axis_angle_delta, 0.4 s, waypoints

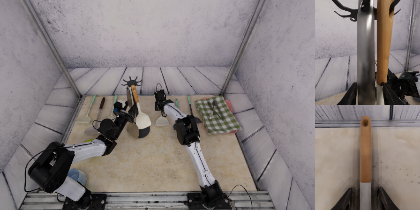R 623 -91 21, 67 -1 -74, -1 -100 1, 35. L 398 81 294, 87 -42 24, -43 -90 0, 37. Camera -148 -54 891, 67 0 -74, -1 -100 0

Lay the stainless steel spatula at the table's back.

right gripper: 3.5
left position: 0.5 0.0 0.5; rotation: -0.28 -0.82 -0.50 0.8; gripper: 3.8
